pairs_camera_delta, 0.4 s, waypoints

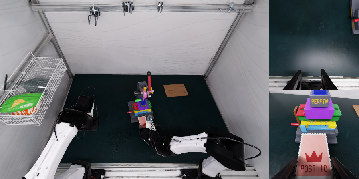R 70 222 858, -23 -31 92, 97 -17 19, 65. L -225 188 748, -1 34 94, 100 -1 2, 40. Camera 877, 1 -64 -77

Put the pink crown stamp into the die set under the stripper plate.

R: position x=+3 y=-9 z=+13 rotation rx=+0.8 ry=+4.0 rz=+1.9 grip=-10 | L: position x=+0 y=+0 z=-1 rotation rx=+0.3 ry=+0.0 rz=+0.1 grip=+1
